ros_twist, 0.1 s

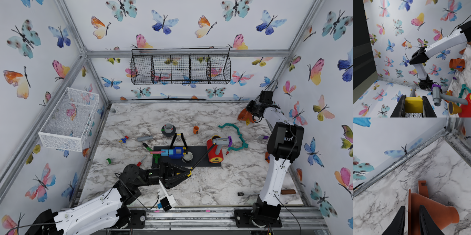R 595 -412 98, 70 -2 -72, -42 -83 -38, 23. L 101 23 304, 2 -98 21, -8 -21 -97, 22. Camera -114 60 881, 63 0 -77, -1 -100 0

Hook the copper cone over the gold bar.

right_twist: {linear: {x: 0.002, y: 0.017, z: -0.001}, angular: {x: -0.03, y: 0.02, z: -0.01}}
right_gripper: {position: 0.024}
left_twist: {linear: {x: 0.000, y: 0.000, z: 0.000}, angular: {x: 0.00, y: 0.00, z: 0.00}}
left_gripper: {position: 0.011}
